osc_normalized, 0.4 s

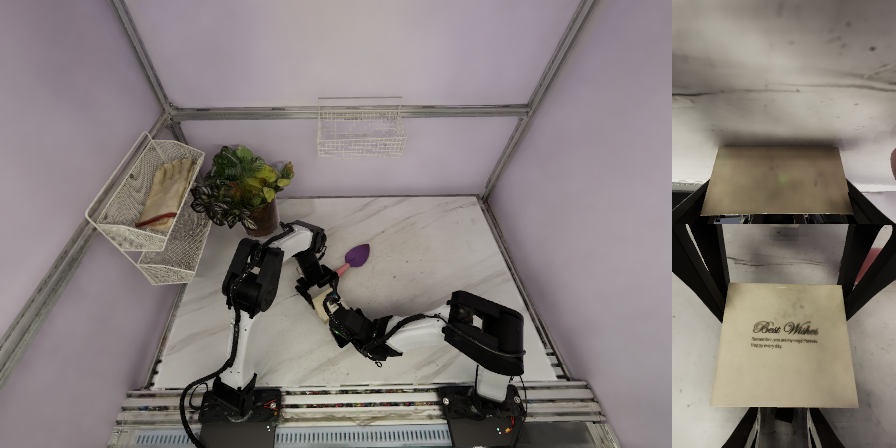R 220 55 20, 57 39 -73, 58 -81 2, 32. L 285 99 30, -42 -30 -86, 58 -82 0, 78. Camera -117 63 888, 63 -1 -77, -2 -100 0

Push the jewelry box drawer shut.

[-0.090, -0.205, 0.159, 0.001, 0.005, -0.050, 0.30, 0.000, 0.000, 0.000, 0.000, 0.000, 0.000, -0.58]
